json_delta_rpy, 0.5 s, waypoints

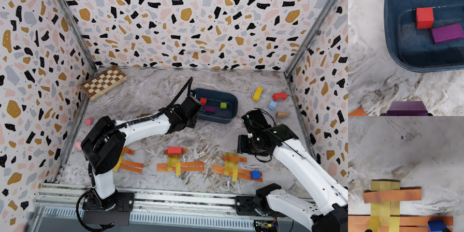R 197 -252 131, 29 -4 -96, -12 -99 1, 57. L 354 -13 123, 65 -20 -73, -30 -96 0, 29. Camera -143 18 893, 54 3 -84, 3 -100 -2

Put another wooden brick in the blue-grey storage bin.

{"right": {"position": {"x": -92.1, "y": -43.4, "z": 3.9}, "rotation": {"roll": 0.4, "pitch": 1.3, "yaw": 2.8}}, "left": {"position": {"x": 46.2, "y": -96.4, "z": 4.7}, "rotation": {"roll": -0.3, "pitch": -3.6, "yaw": 4.3}, "grip": 0.20}}
